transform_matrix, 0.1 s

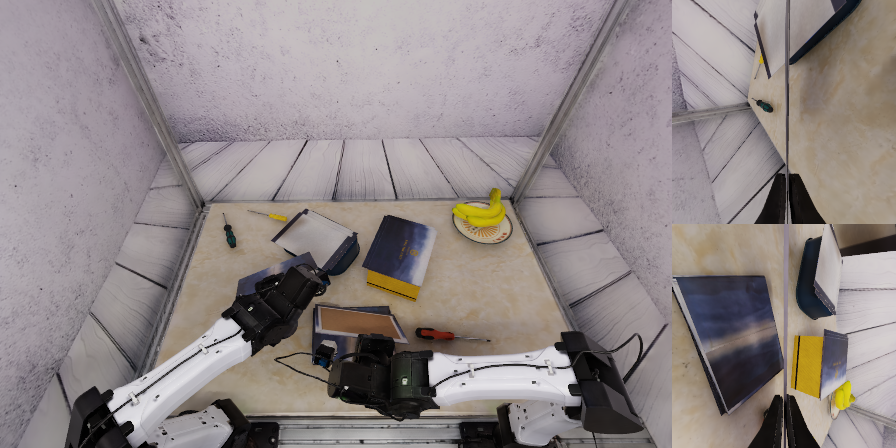R 166 10 161, 78 16 -61, 63 -18 76, 2. L 278 210 204, 77 24 -59, -52 -31 -80, 1. Camera -130 58 880, 66 1 -75, 0 -100 -2
right matrix: -0.009 0.628 0.778 0.166 0.971 -0.180 0.156 0.010 0.239 0.757 -0.608 0.161; gripper: 0.002
left matrix: 0.370 -0.517 0.772 0.278 -0.922 -0.305 0.237 0.210 0.113 -0.800 -0.590 0.204; gripper: 0.001

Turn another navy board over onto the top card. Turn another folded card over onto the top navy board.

right matrix: -0.088 0.537 0.839 0.155 0.993 -0.018 0.115 0.025 0.077 0.844 -0.532 0.135; gripper: 0.000
left matrix: 0.370 -0.511 0.776 0.271 -0.929 -0.196 0.314 0.219 -0.009 -0.837 -0.548 0.211; gripper: 0.000
